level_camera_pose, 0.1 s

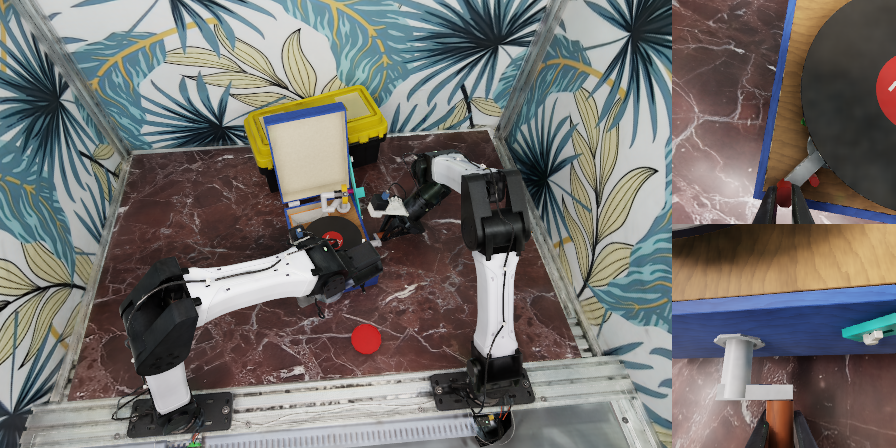R 110 843 519, -65 71 -28, -26 14 96, 16. L -63 772 364, -22 86 46, 90 -1 44, 12. Camera 882, -1 84 55, 100 1 0
R527711380435571472474514596016 L484693341478586546590499544012

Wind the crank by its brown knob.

R527710380435571472474513596028 L484693341479586546590500543022
